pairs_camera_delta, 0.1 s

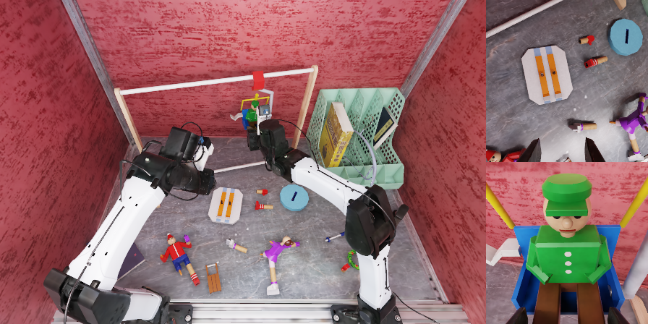R 51 -118 892, -22 -54 81, 97 -16 16, 58. L -100 61 730, 34 20 92, 92 14 -37, 35. Camera 890, 2 -63 -77

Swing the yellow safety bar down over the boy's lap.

R: position x=+2 y=+3 z=-10 rotation rx=+0.2 ry=-0.2 rz=+0.3 grip=-1 | L: position x=+4 y=-8 z=+5 rotation rx=+1.4 ry=+0.9 rz=+0.0 grip=-1
